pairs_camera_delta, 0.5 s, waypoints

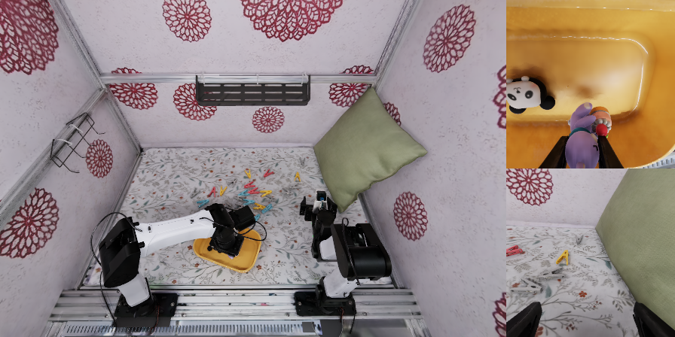R 264 132 917, 12 -61 78, 99 3 -14, 87. L -85 297 798, 3 64 76, 94 25 -25, 27. Camera 883, 0 -64 -77

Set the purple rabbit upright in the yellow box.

R: position x=+0 y=+0 z=+0 | L: position x=-3 y=+17 z=+21 rotation rx=-0.5 ry=-2.1 rz=+1.3 grip=-4
